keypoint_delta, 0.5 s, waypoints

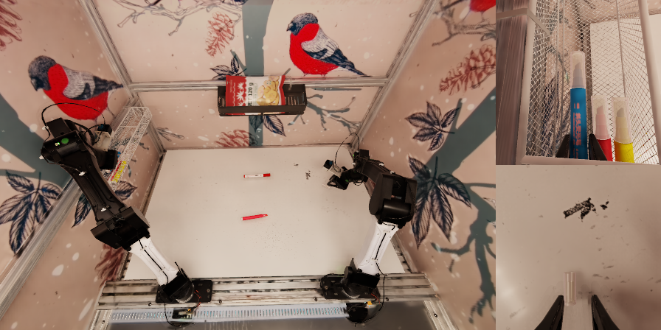R 406 838 576, -39 86 32, 57 -5 82, 28. L -500 547 473, -15 83 54, 99 17 2, 16. Camera 881, -1 77 64, 100 1 0

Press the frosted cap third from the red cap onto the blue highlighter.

R495524502493500482496505491 L508481483496495509487490507
